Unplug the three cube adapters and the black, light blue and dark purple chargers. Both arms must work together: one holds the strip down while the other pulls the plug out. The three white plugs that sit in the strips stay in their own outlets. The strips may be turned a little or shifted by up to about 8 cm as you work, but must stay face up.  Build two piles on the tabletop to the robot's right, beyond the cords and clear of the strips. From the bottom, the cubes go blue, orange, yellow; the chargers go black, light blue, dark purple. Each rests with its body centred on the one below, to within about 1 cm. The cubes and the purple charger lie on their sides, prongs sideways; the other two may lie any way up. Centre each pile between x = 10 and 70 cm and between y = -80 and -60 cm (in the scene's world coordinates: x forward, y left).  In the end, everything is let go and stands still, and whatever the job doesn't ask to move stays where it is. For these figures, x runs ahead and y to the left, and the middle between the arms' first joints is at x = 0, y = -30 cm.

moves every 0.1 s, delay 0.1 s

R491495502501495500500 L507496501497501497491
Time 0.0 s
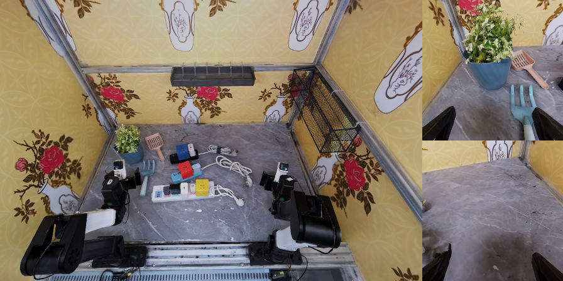C550 R574704370511543589598510482093 L398690368480528594598512517093

R483490504502490501500 L514492501494501495491
R470482507503484502500 L522485503491502491480
R460476511504478502500 L527480505488502488485
R466481510503481501500 L517492502488500490493
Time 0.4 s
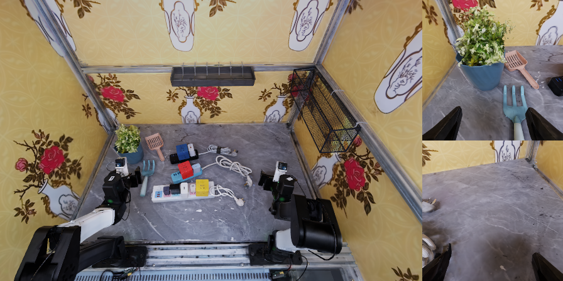C550 R570701370504542591599512490093 L403685369485532594599509513073

R465482510503480501500 L518500498484499489484
R462483508502479502500 L520503495481499488484
R466483507503481502500 L519497497485500490492
R463477509504479502500 L521488499487500489484
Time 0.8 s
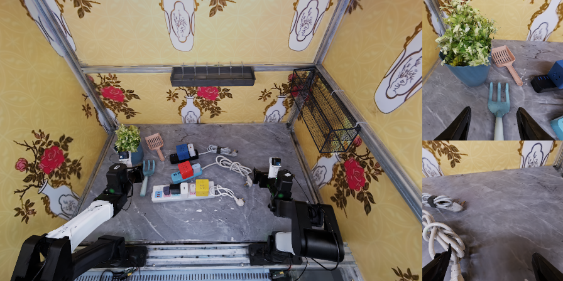C550 R560696373486539591599514509093 L410682370491545589599500510054

R460476509504477502500 L523489497485500488484
R465479508504480501500 L521490498487500489492
R463476507505479501500 L523490499486501488484
R460477506504478501500 L525494497484501487485
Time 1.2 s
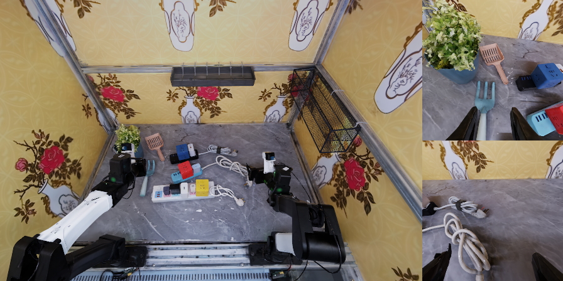C550 R551690376469536588595516527093 L417676371496554584599491510035

R465480506504480501500 L523495497486501489492
R463478506504479502500 L526492498486502488486
R461481505503477502500 L526492498485502487486
R465485504502480502500 L522493499487502489494
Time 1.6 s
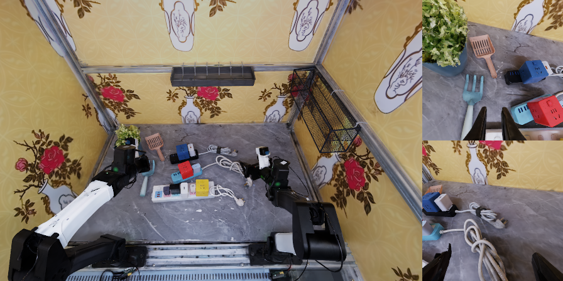C550 R541684378453531583588516544093 L424674372504564577598482510013

R462482505503479502500 L522497502486502488500
R460481504503477502500 L521502504485502487500
R465483503503480501500 L518503505487502489500
R463483504504479501495 L515508510487502488491
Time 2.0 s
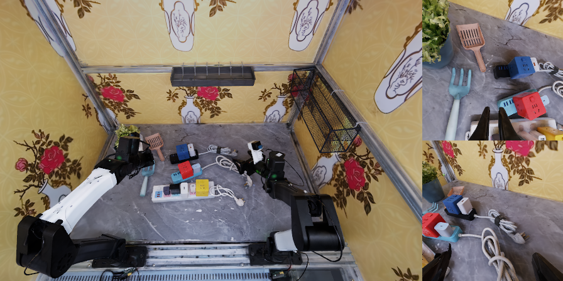C550 R531678380437527573578516561093 L430673374513572568596473510009

R460485504503477502495 L514512514486503486491
R466489504502480502500 L511510515489502488500
R464492506503479502500 L511512517488502488500
R461495508503478502500 L513512518488503487500
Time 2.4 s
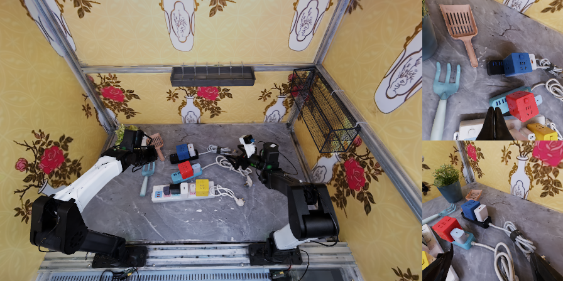C550 R521674383425524561565515574089 L433678379522579558593465513000

R464497508503480501500 L511508518491503488500
R462499509504480502500 L510511518490503487500
R462501510505479502500 L511512517488503487500
R464502511504480502500 L511509518490503488500
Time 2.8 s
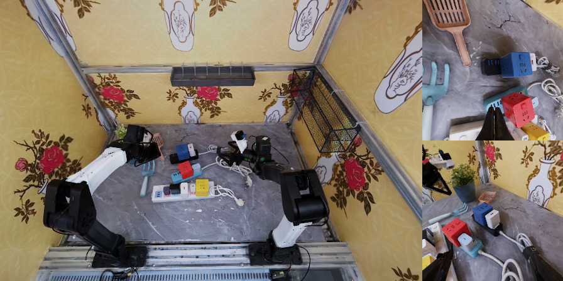C550 R511674387414521547550515585089 L436682385531582549589457515000

R462503512505479502500 L511511518489503487500
R460501511506478503500 L511513515488503487500
R463502510505480503500 L510510515489502488500
R462506508504479502500 L509510512489502489500
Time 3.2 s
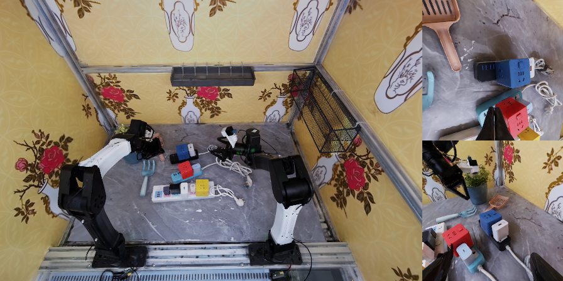C550 R499676393407518531534511594089 L438687392540582540585450518000

R462507509503478502500 L509509509489502490500
R465506509503480502500 L508506508491502491500
R464510507501479502500 L505504503493501493500
R463513506500478501500 L503502498495501495500
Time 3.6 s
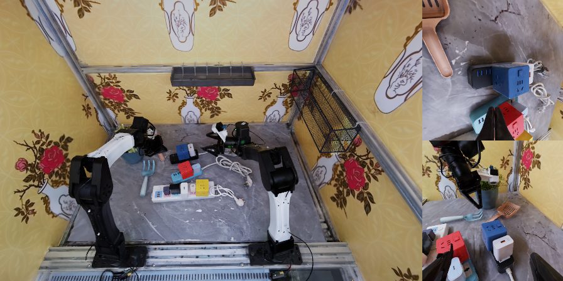C550 R488676399402514515516506599089 L440690396547582533581445520000

R466512506500480501500 L502499497496500496500
R468514503499481501500 L502499499497500497500
R472515500498482501500 L501498500498500497500
R475514501498483501500 L501498500498500497500
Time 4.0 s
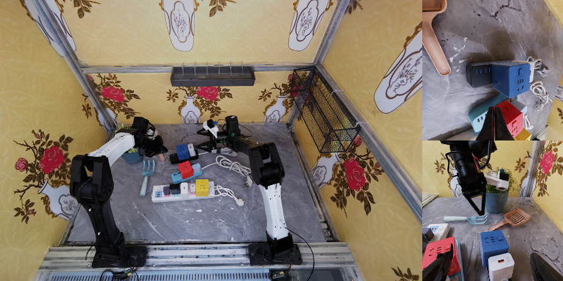C550 R478678404401512498498502600089 L440690395549582531580444521000

R478514499497485500500 L501499500498500498500
R485513494495489500500
R488512493495490500500 L501502499
R489512493495491500500
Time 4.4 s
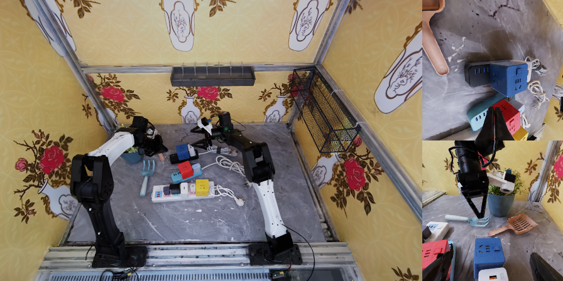C550 R472679407401512488487499599089 L441690396550581530579443522000

R489511496496491500500
R489512494495491500500
R489513493495492500500
R489513493494492500500
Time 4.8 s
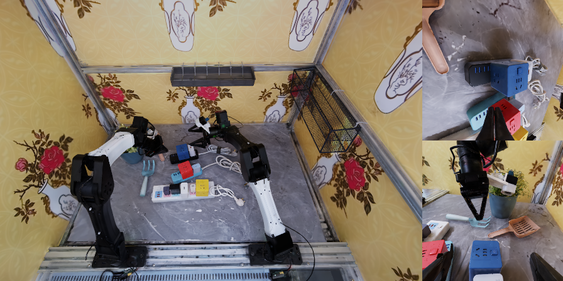C550 R469679409402512483482497598089 L441690395550581530579443522000

R490513492494492500500
R493511492494493500500
R496511489493495499500
R498511488493496499500
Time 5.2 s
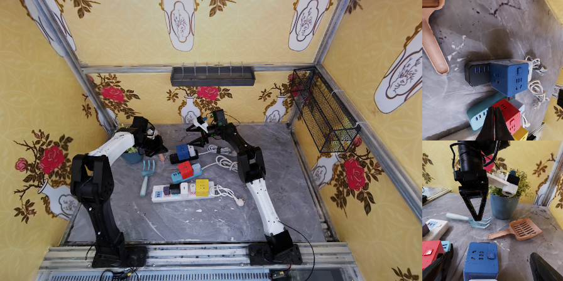C550 R467680410403512479478496598089 L441690395550581530579443522000

R497509490494496500500
R497508491495496501500
R497507492495496501500
R497506493496497501500
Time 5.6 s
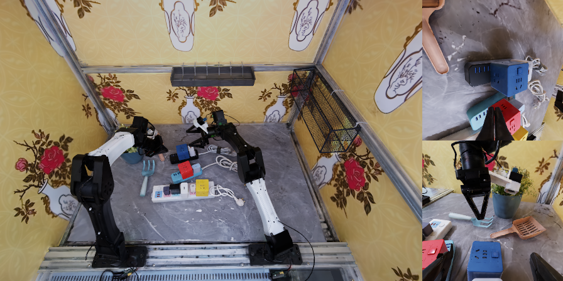C550 R467681408403512477477499597089 L441690395550581530579443522000

R498505495497498500500
R499502497
R500502499
hold
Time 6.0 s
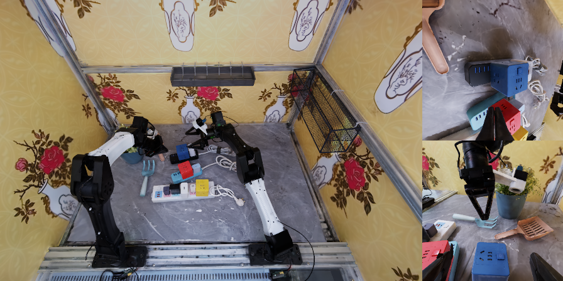C550 R466683407404511475475502597089 L441690395550581530579443522000

hold
R500497501
R500497501
R500498501
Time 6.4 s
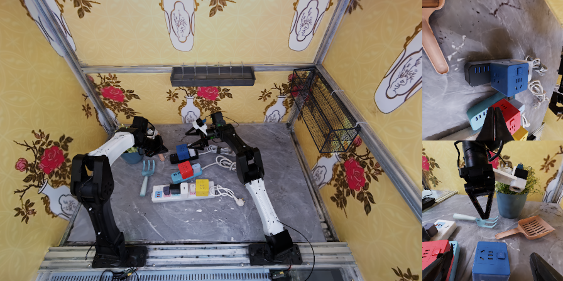C550 R466683407404511475475503597089 L441690395550581530579443522000

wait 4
R497505500 L502507502
R494511499 L504513504
R490520497500501500500 L508523507
R486526495 L509532508500501500500
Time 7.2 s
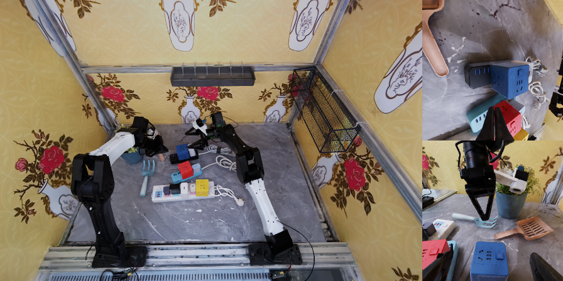C550 R466685407404510475475502597089 L441691397551581530579443522000

R484521496 L512537507
R483509500506503501500 L512539506
R489502503506503501500 L508527504
R491507503504504500500 L507522505
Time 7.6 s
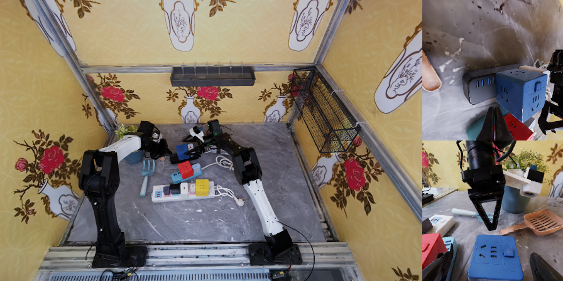C550 R461695404404510473474505596089 L444702399551581528579443521000

R491506504504504500500 L506520505
R493508503502503500500 L505517503
R492511501501503499500 L503519499
R492515501 L502517498
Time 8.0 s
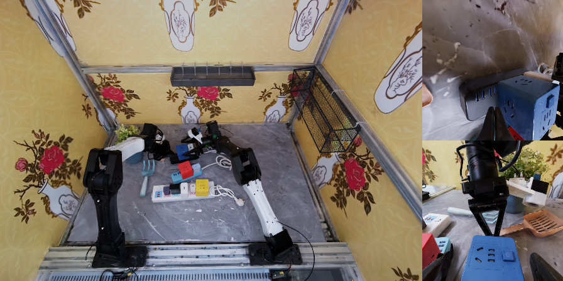C550 R459695404404510474474502597089 L446706401551580530579442520000

R493520501500503498500 L501516498
R494523501499503498500 L501516497
R495522501498503498500 L500517495
R495520501498503498500 L500517495
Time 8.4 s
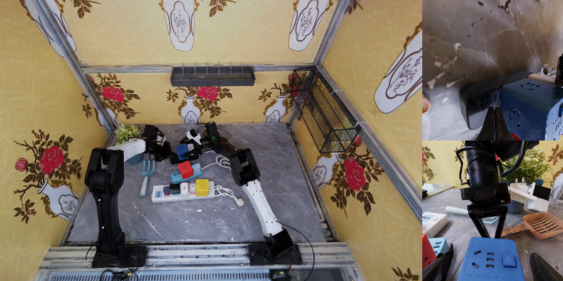C550 R457698403404510475474500597089 L446709401551580530579442520000

R496516501498503498500 L499517494
R498513501499503498500 L499517494
R498511501499502498500 L499514494
R499511501499502498500 L498514493497500501500
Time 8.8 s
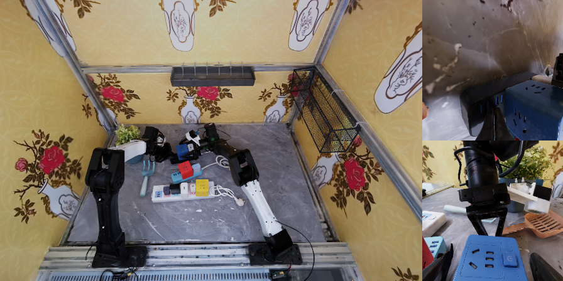C550 R456699403404510475475500597089 L447711402552579532578441519000

R499511501498502498500 L497515492496500502500
R499510501499502498500 L498515491496500502500
R499508501 L498514491496500502500
R500506500 L497515491496500502500
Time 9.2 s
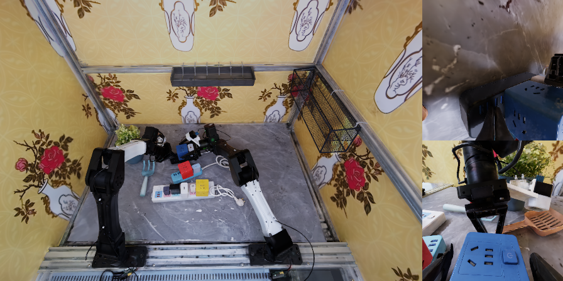C550 R456701404404510475475501597089 L447711402552579532578441519000

R500505500 L498514492496500502500
R500504499 L497514492496500502500
R500503499 L497513491496500502500
R501502499 L498513491496500502500
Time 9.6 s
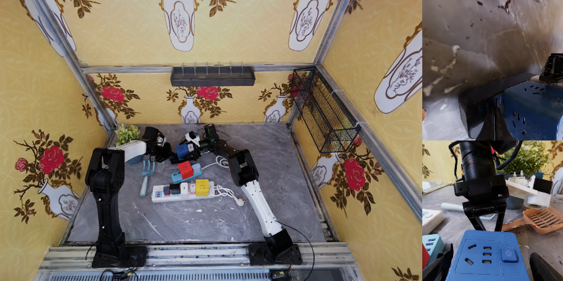C550 R456702404403511477477501597089 L447711402553579532578440518000

L497513491496500502500
L497513491495499502500
L497513491495499503500
L497513491495499503500
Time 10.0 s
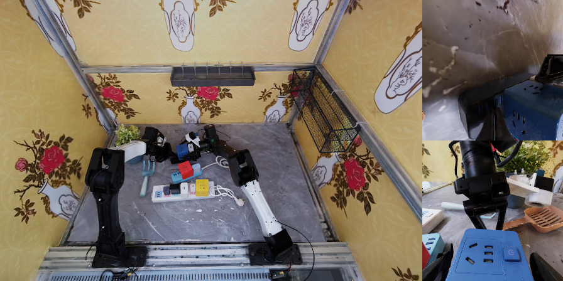C550 R456702404403511476477502597089 L447711402553578533578440518000

R500499500500500501460 L497513491495499503500
R500499500500500501460 L497513491495499503500
R500498501500500501460 L497513490495499503500
R500498500500500500460 L497513491495499503500
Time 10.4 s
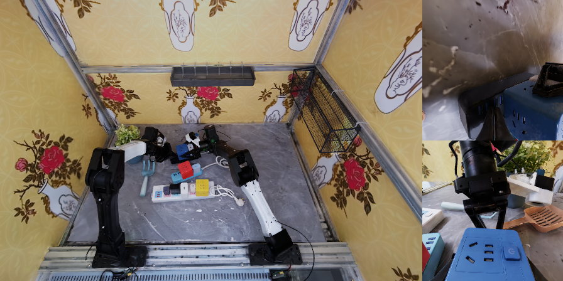C550 R456703403403511477477502597061 L447711402553578533578439518000

R500498500500500500460 L497513490495499503500
R500498500500500500460 L497513490495499503500
R500494500 L497513490495499503500
R500491500 L497513490495499503500
R500488500 L497513490495499503500
R500486500 L496513490495499503500
R500484500 L496513490495499503500
R500482500 L496513490495499503500
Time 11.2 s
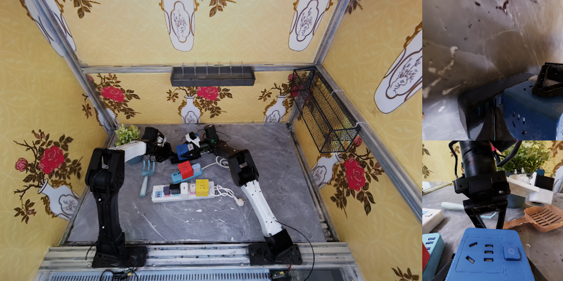C550 R456703403403511477477502597061 L447711402554578533577439517000

R500480500 L496513490495499503500
R500479500 L496513490494499503500
R500476500 L496513490494499503500
R500473500 L496513490495499503500
R500468500 L496513490495499503500
R500463500 L496513490494499503500
R500463500 L496513490494499504500
R500464500 L496513490494499504500
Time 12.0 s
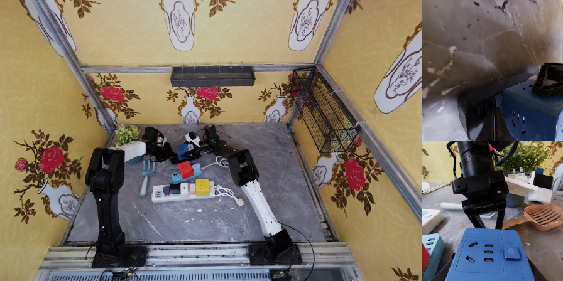C550 R456703404403512477478504597061 L447711402554577533577439517000

R500464500502499502490 L496513490494499504500
R500464500502499502490 L496512492495499504500
R500464500502499502490 L496512492495499503500
R500464500502499502490 L496512492495499503500
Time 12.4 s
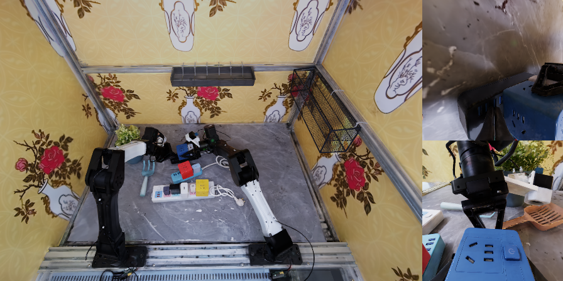C550 R456703404403513478478504597061 L447711402554577533577439517000

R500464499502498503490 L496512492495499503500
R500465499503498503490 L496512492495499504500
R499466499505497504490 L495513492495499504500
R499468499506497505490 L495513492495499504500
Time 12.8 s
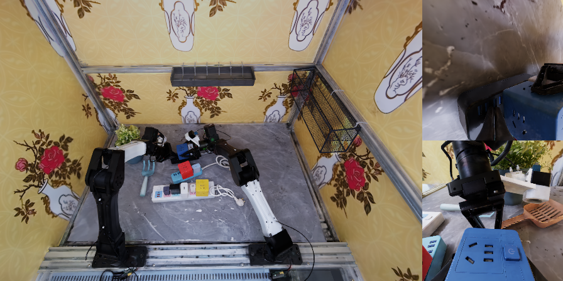C550 R456702404403515479480509598061 L448710402555577533577438517000

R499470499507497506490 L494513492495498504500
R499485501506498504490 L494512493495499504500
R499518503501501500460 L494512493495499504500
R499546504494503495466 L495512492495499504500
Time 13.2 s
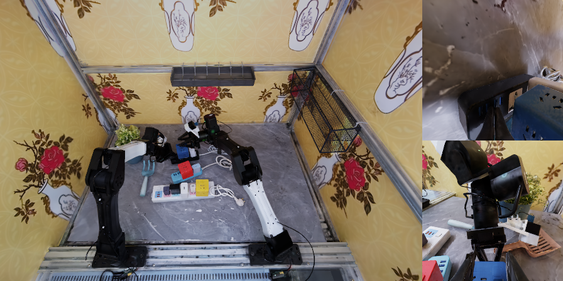C550 R456681403404507474474494596028 L448711402554577533577438517000

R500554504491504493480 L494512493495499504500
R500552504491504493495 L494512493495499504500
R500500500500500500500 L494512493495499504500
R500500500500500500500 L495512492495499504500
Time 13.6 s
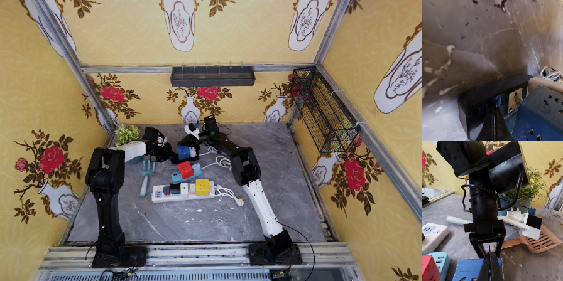C550 R456687403404509475475498597000 L448711402554577533577438517000

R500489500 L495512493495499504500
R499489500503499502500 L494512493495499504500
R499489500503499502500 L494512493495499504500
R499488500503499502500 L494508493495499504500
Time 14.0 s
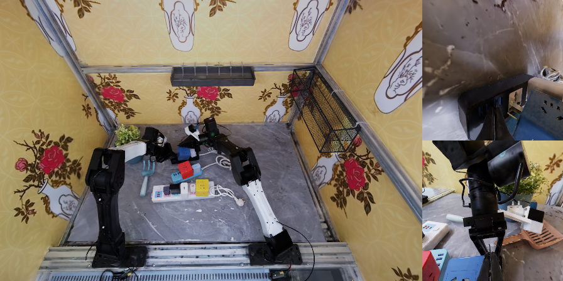C550 R456689403404509475475499597000 L448711402554577533577438517000

R499489500503499501500 L494505493495499504500
R500489500 L494499493495499504500
R499489500 L493493493495499504500
R499490500 L493487493496499503500
R500492499 L493481495497499503500
R500495499 L495476496498499502500
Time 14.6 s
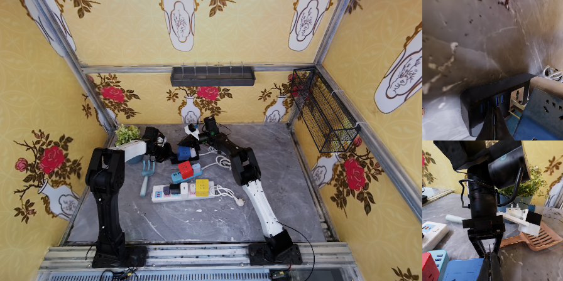C550 R456687404404509475475497597000 L447711401553579531578440519000

R500496499 L496470497
R500495499 L498466496
R500495499 L500462496
R500496499 L505460492504501499500
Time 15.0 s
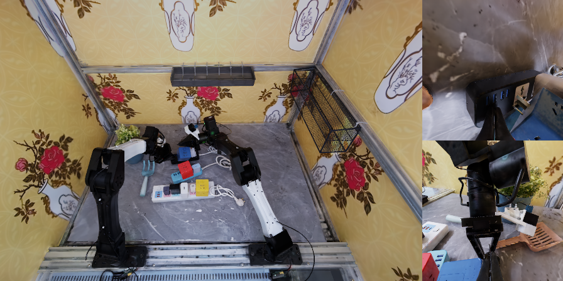C550 R456687403404509475474497597000 L446711398550583526580445524000

R500497499 L508460490506501498500
R500497500 L513459488508501497500
R500497500 L517458488510501496500
R500497500 L518457491511500495500
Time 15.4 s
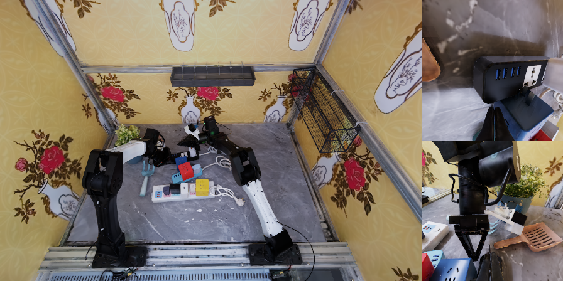C550 R456687403404509474474497597000 L446711390547586521582449526000

R500497500 L518457494512499494500
R500497500 L517459501513499493500
R500497500 L517461505513499493500
R500497500 L517465512514499493500
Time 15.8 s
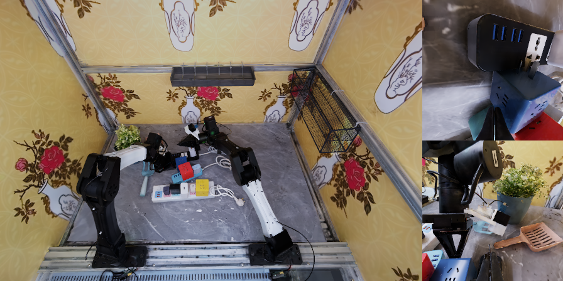C550 R456687403404509474474497597000 L450710382546587519582450527000

R500497500 L517469517513499494500
R500497500 L515467519513499493500
R500497500 L514468522513500493500
R500498500 L513470522513500493500
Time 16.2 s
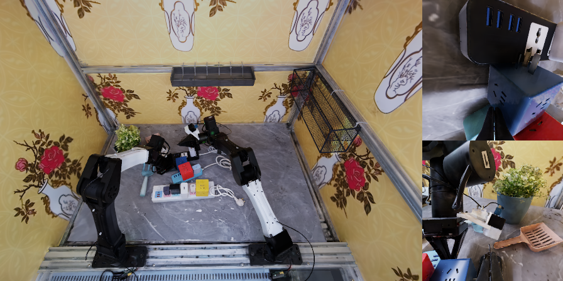C550 R456687403404509474474497597000 L452711381546587520582450527000

L514473522512500493500
L514474520511500493500
L513477520510500494500
L513479521510500494500
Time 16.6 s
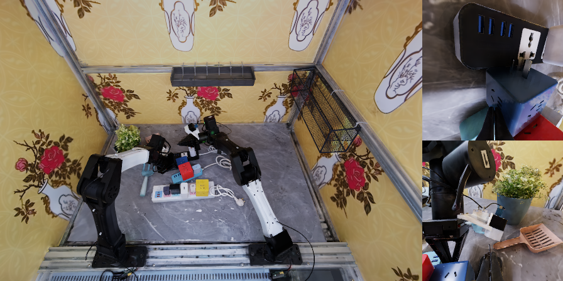C550 R456686403404509474474496597000 L453711383546586523582449526000

L512479521509501494500
L512476521509501494500
L511473521510501493500
L511469522511501493500
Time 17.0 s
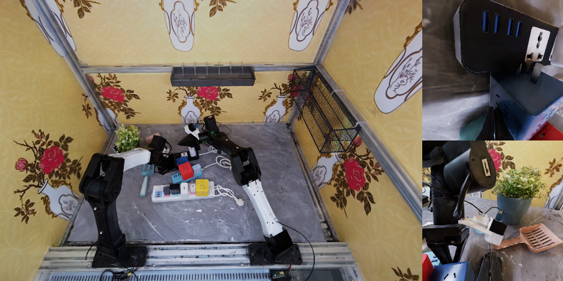C550 R456686403404509474474496597000 L453713383545586522582450527000

L511468522511501493500
L511469522511501493500
L511469522511501493500
L510471519510501493500
L509476514507501494500
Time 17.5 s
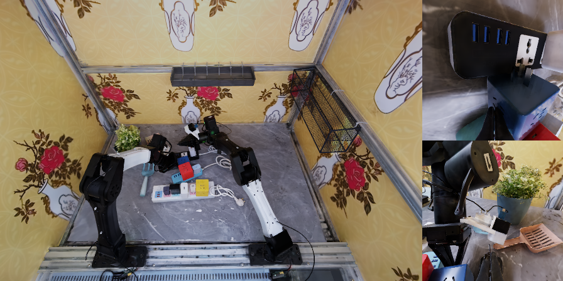C550 R456686403404509474474496597000 L454711386547585525582448524000

L506482507505500496500
L504486503503500497500
L502490501
L500495500
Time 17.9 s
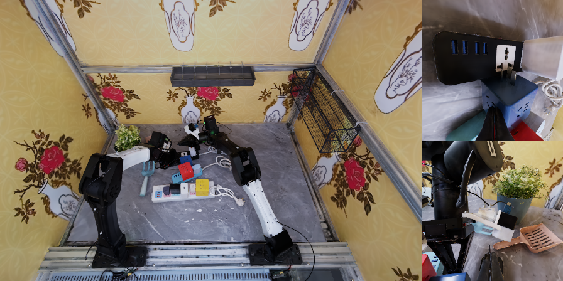C550 R456686403404509474474496597000 L456707388550581529580443521000

hold
L499502498
L499502498
L499502498
L499502499
L499502499
L499502499
L499502499
L499501499
L500501498
R510495498496504500500 L499498498
R521489497493507500500 L498495498
